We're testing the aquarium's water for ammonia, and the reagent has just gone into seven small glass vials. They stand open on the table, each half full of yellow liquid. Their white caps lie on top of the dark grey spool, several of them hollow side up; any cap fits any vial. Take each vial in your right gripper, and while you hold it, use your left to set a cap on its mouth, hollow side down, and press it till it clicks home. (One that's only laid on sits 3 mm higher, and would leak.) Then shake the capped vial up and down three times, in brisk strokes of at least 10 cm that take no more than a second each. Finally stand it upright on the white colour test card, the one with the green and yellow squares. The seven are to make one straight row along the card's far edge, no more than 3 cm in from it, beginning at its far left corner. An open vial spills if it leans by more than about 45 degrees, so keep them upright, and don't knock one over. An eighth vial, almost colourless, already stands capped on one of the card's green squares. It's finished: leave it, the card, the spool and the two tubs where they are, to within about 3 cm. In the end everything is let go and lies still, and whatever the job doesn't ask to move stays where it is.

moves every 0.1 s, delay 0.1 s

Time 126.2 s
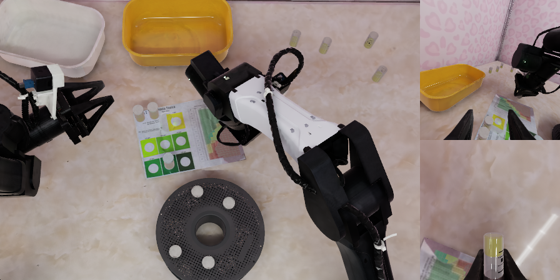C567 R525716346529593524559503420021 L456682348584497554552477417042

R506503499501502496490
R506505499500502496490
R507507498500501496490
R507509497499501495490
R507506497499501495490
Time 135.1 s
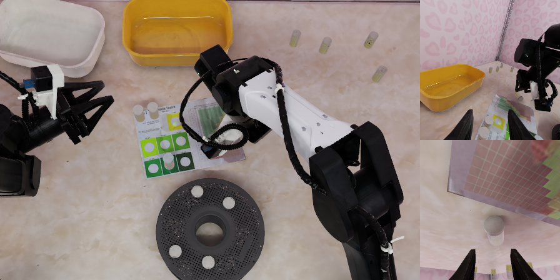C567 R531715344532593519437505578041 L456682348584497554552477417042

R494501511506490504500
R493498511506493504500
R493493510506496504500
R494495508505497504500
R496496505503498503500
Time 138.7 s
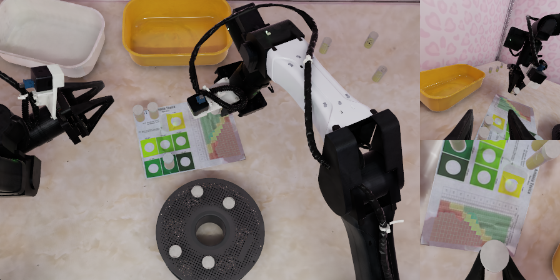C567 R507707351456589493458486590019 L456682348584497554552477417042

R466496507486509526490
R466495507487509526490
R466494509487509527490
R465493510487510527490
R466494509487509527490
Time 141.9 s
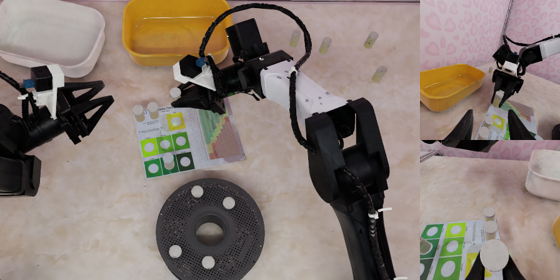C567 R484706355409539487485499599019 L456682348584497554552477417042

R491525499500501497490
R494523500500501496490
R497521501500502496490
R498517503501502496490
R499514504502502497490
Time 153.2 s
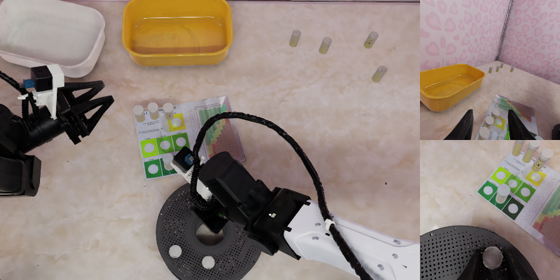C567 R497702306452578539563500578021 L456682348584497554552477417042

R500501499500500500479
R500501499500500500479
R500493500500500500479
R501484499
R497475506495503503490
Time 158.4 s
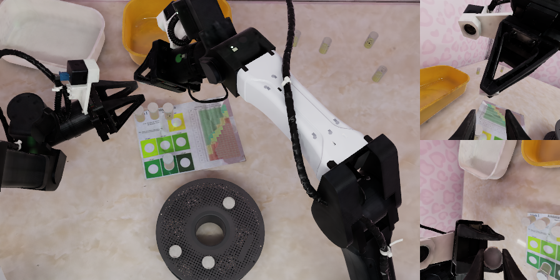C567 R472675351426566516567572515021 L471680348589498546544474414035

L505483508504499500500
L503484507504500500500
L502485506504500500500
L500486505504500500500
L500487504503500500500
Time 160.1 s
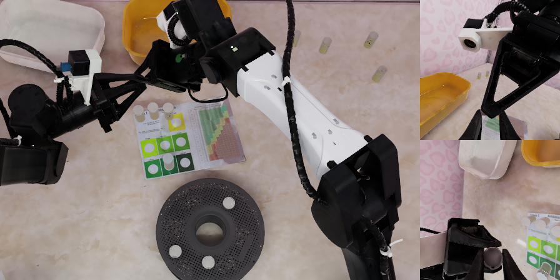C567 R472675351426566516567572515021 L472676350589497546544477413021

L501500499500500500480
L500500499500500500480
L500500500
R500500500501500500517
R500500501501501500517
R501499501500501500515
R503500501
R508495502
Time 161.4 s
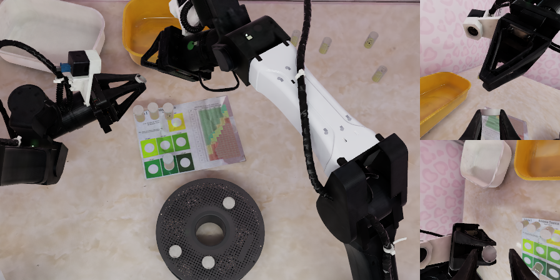C567 R482671358428566521569571515037 L471678349588498547545475414021

R543497496506500494500 L496506494479493497490
R544493496509501494500 L496505496475491497490
R544490499512501494500 L496510497471490497490
R543490502514502494500 L497517496468489496490
R543492504514502494500 L498521495466489496490
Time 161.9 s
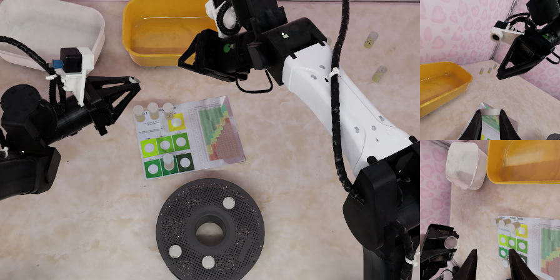C567 R499674358434570528575564517037 L470674348583507555552455428021

R543495504514502494500 L497522494465489496490
R543496504514502494500 L497520494466489496490
R543497504514502494500 L497519493466489497490
R542495505514502494500 L498518493466489497490
R542495505515502494500 L499515494467489497490
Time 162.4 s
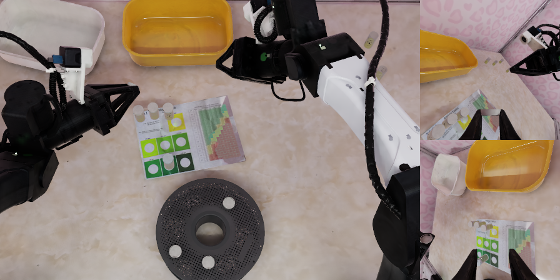C567 R516678360441571539581556520037 L469678345576526560558432455021

R541496505515502493500 L499512496468488496490
R541497504514502493500 L499510495469488496490
R541497505514502493500 L499510494468488496490
R542498505514502493500 L499510494468488496490
R542498504514502493500 L499509493469488496490
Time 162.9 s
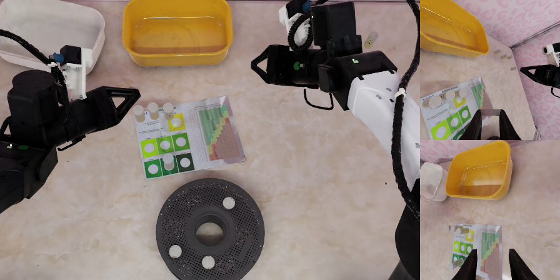C567 R533683362449570550586546523037 L469678344570542558559420488021

R541498504514502493500 L499509492469488497490
R540498504514502493500 L499509490468488497490
R540498505514502493500 L499508490469489497490
R540498505514501492500 L499508489468488496490
R540498505514501492500 L499511488468488497490
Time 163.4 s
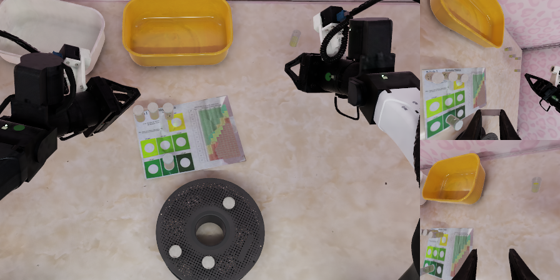C567 R550688365457568560590536524037 L469677343564557551555419521021

R540498505515501492500 L500513487467488497490
R539498504515502492500 L501517487466489497490
R538498505515502493500 L500520487465489497490
R538497506515501493500 L500521486464489497490
R538497507515501493500 L500519485464488497490
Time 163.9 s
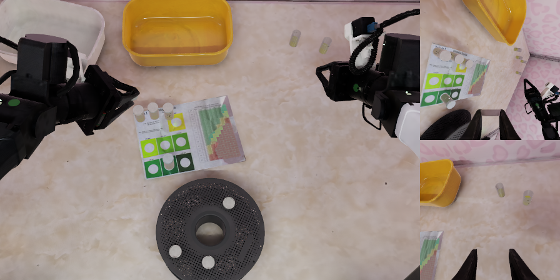C567 R568692367467563570594525523037 L469676342561569539547429551021

R537500506514501493500 L501517484464488497490
R535505505512500493500 L501517483464488497490
R534510505511500493500 L501517482464489496490
R534515505510500493500 L502517481463489496490
R534517504510500494500 L502516480463489495490
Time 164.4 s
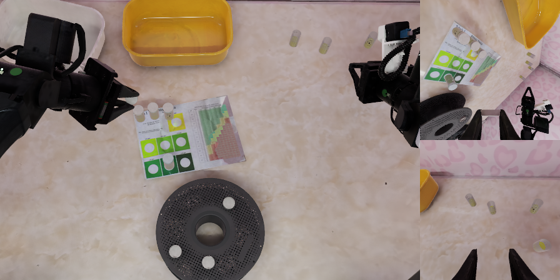C567 R585695370476555580597513521037 L469677340559577524537448576021

R533516504510500494500 L502515480463489495490
R529513504510500494500 L501514479464489496490
R519508503509499496500 L500513481469491496490
R513507503508498496500 L500513481470491496490
R510506502507498497500 L500512481470491496490
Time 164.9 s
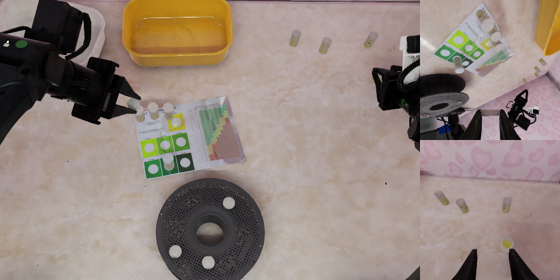C567 R596699372481549585598505519037 L470677338560579510529467590021

R509507501505498498500 L501511483472491497490
R508509500504499499500 L501511483471491497490
R505508499503499499500 L501511483472491497490
R503507499 L500511484474492497490
R501508499502499499500 L500511485478494497490
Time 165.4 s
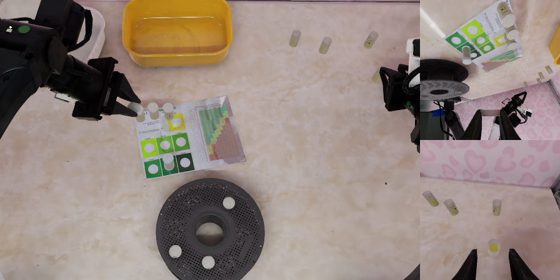C567 R600701373483545588598500519037 L470678337562579499520485597021

R501509499 L500510485482496498490
R499511499 L501509487485497498490
R497511499 L501509489486497498490
R497508499 L501510490487497498490
R497505498 L500509491489497499490
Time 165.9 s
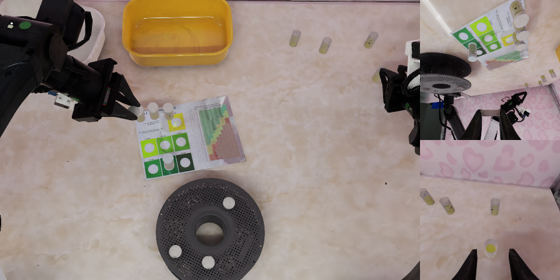C567 R601704374484544588598499519037 L470679335563578494519492598021

R497504498 L500505493492498499490
R497503498 L500502495496499499490
R497504497 L500501497
R498504497 L500502499
R498504497 L499502499
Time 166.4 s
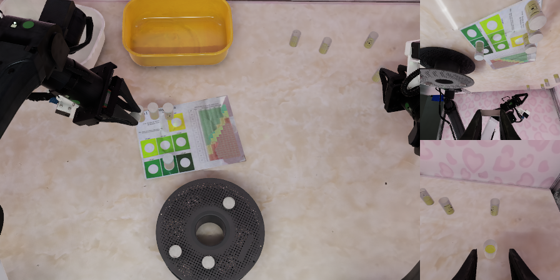C567 R601704374484543589598499519037 L470680333564576491517498599021

R497505497 L499502499
R497504497 L499502499
R498503498 L500502499
hold
hold
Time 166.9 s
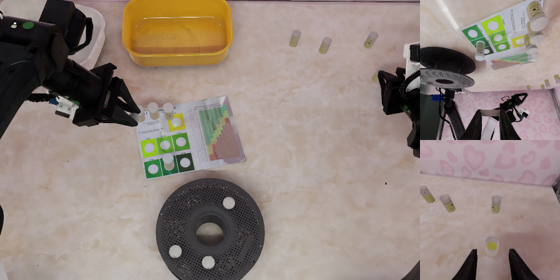C567 R600705373483544588598500519037 L470680333564576490516499599021

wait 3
R500506504
R499513507
R499519509
R499518512
R499509515503500499500
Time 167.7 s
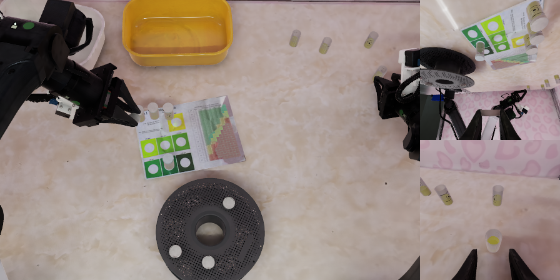C567 R600714373482547586598502519037 L470680333564576490516499599021

R499501517505500499500
R499496517505500498500
R499496515505501499500
R499496513504501499500
R500497512503501499500
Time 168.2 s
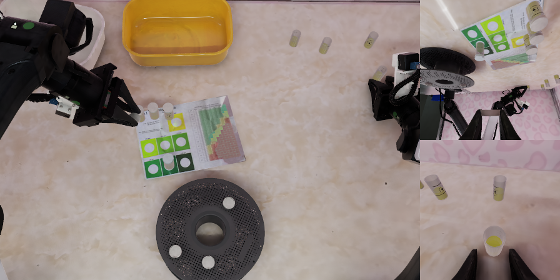C567 R600718375482545587598501520037 L470680333564576490516499599021

R500495511503501499500
R501493511503501499500
R500493509
R500493509
R500493509502501499495
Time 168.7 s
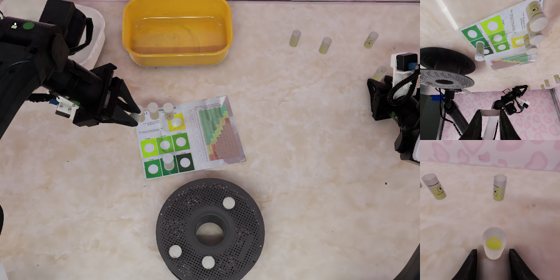C567 R600718376482545588598501520037 L470680333564576490516499599021

R500494509502501499495
R500495507501501499494
R501498504
R501500501500501500468
R501501500499501500470
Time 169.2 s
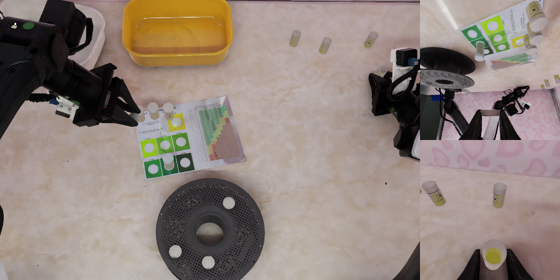C567 R600716378483543589598499520019 L470680333564576490516499599021

R500502500499501501482
R500502500499500500482
R500494499499500500482
R500486499
R492477496499496500490
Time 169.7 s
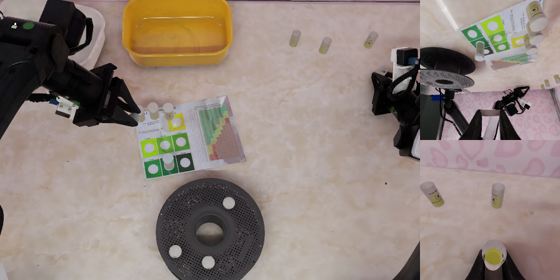C567 R600716379483543589598499519019 L470680333564576490516499599021

R484468493500493500490
R472465489501489500490
R462467485502485499490
R455476480501483499490
R453484477500482500490
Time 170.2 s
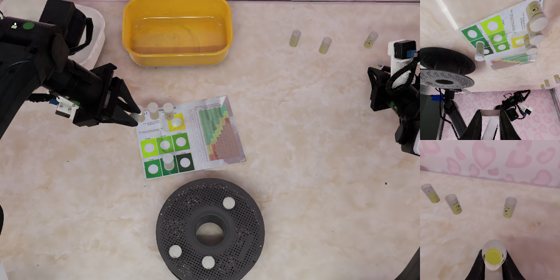C567 R590708376473544586595500530019 L470680333564576490516499599021

R453486477500482500490
R454484477501482500490
R454483478502482499490
R454482477502482499490
R455483477502482499490
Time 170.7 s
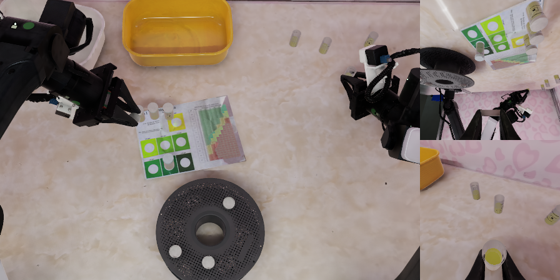C567 R575706371459544580589501546019 L470680333564576490516499599021

R455485476501482500490
R456486475501482500490
R455487474501482500490
R455487474501482500490
R456487474501483500490
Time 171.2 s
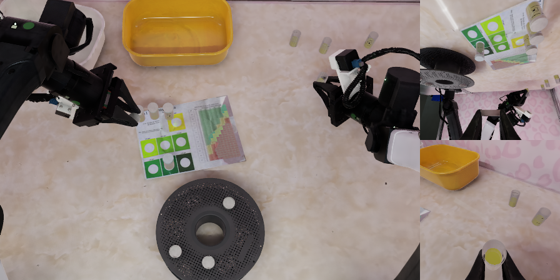C567 R558703365445544570579501562019 L470680333564577490516499599021

R456487474501483500490
R457488473501483500490
R457489473501482500490
R458489472501482500490
R458489472501482501490
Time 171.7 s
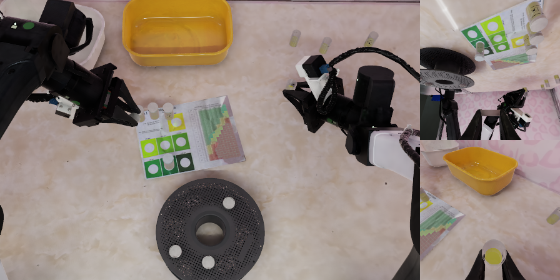C567 R539701358431545558564500577019 L470680333564577490516499599021

R459487473501483501490
R459485473501483501490
R459484474501483501490
R459482476502483501490 L507500502
R459480478503482501490 L515501503
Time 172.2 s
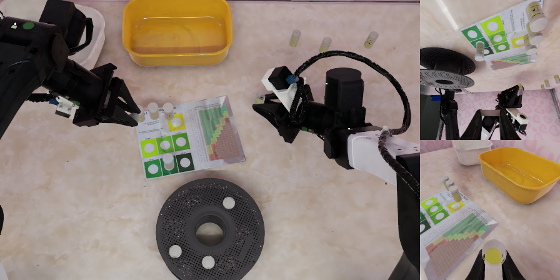C567 R525701351423546544551502586019 L470680333564577490516499599021

R460479478503482502490 L526501507
R460480478502483502490 L535501511
R462483477501483502490 L538502515
R465485478501484501490 L534506517
R475489482500487501490 L524508515498498501490
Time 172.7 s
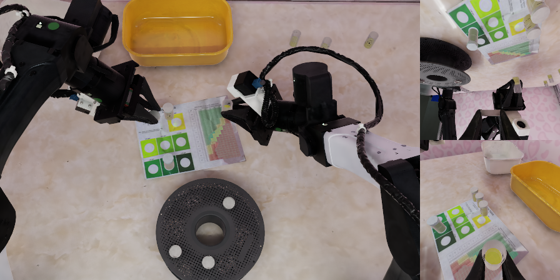C567 R508696345416544531534499594019 L482679335564576490519497598021

R480493483500489501490 L519507513498498501490
R484496484499490501490 L516506512
R485497485498491501490 L514506509
R486497487498491501490 L514506508
R488498488498492501490 L513506508
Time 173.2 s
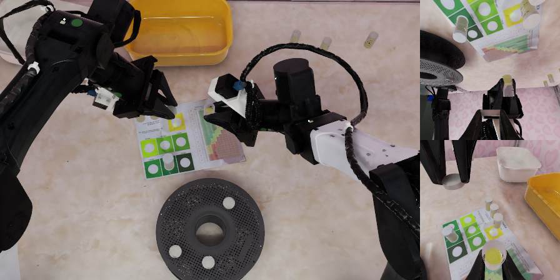C567 R501694342413544524525498597019 L487680337563577490518498598021

R491499488498493501490 L512506509
R492499488498493501490 L511506508
R492499488499493501490 L511506508
R491498489499493501490 L511506508
R491498488499493501490 L512506508
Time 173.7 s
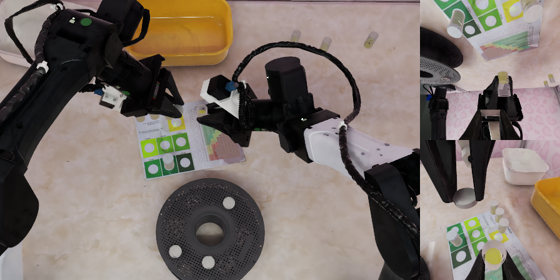C567 R498693341413544521522498597019 L490680338563577490518498598021

R493498490499494501490 L509507507
R496498491499495501490 L507507506
R498499492498495501490 L505506506
R498499492498495501490 L505506506
R498499492498495501490 L505506506
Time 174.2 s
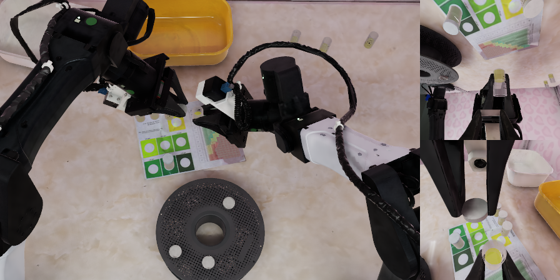C567 R497693341412544519521498598019 L491680338563577490518499598021

R499499492499496501490 L505506506
R499500493499496501490 L504506504
R500500495 L502503502
R500500496 L501500501
hold
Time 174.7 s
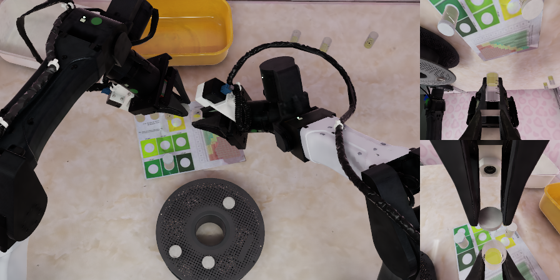C567 R497693339411543515516500599019 L492682339563577489517500599021

hold
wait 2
R499500499 L503500498
R497500498 L506500496500501500490
R497500498 L506500496
R496500497500500499490 L506502495499502500490
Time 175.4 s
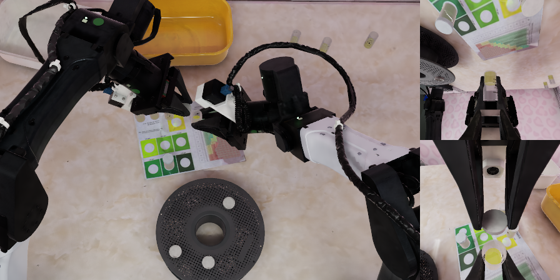C567 R496693338411543514516500599019 L494681338563577489518499598021

R496500497 L505503495
R496500497500500499490 L504503496499502500490
R497500498 L504505496
L503506496
L502505497
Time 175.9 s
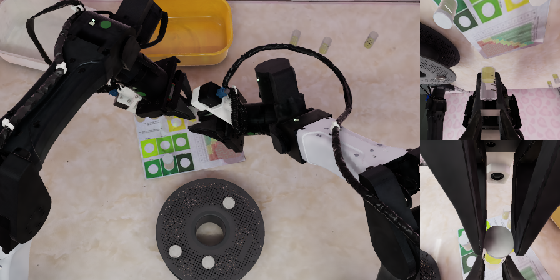C567 R495693337411543513514500599019 L496682337563577488520499598021

L501505497
L500505497
L499505497
L499505497
L499505497
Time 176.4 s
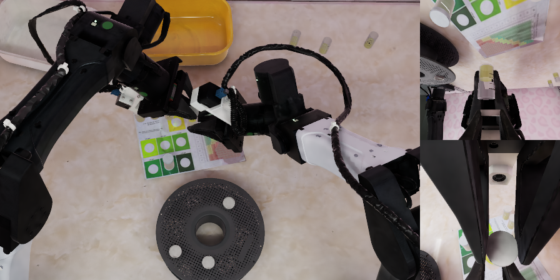C567 R494693337411543513514500599019 L496682337563577488520498598021

L499505497
L499505497
L499503498
L500502499
R500498499
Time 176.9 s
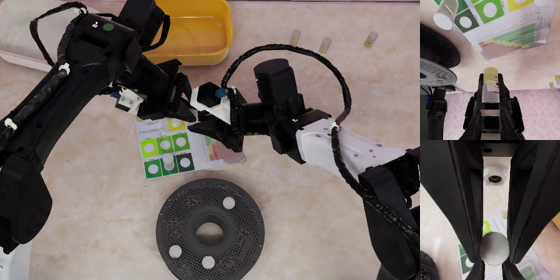C567 R495693337411544514515499599019 L496683337563577487520500598021

hold
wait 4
L500503500499500500490
L500506500498500501490
R499500499 L500507500
R500500499500499500490 L500507500498500501490
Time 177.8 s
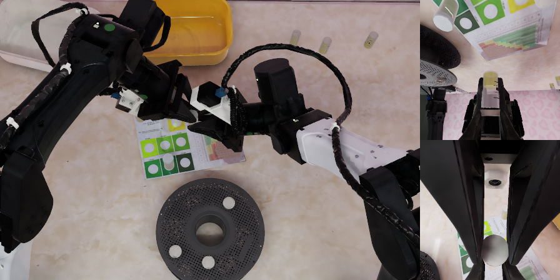C567 R495693337411544514515499599019 L496685337562577486520502598021

R499498500 L500506501498500501490
R499496500501499501490 L499506501
R499493500502499502490 L499507502
R497488502504498503490 L498507502499500502490
R496485502505498504490 L497508502
